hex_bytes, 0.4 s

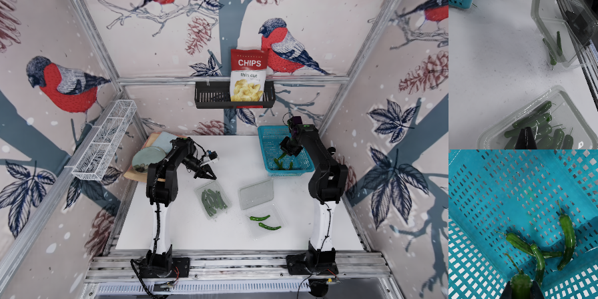R 334 772 619, -1 96 29, 75 20 -63, 12. L -53 774 463, 80 52 -31, -9 -41 -91, 0. Camera 898, 0 77 64, 100 0 0

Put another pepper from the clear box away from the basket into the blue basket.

7E5816A238358047FAE2F800800800800800800FFF
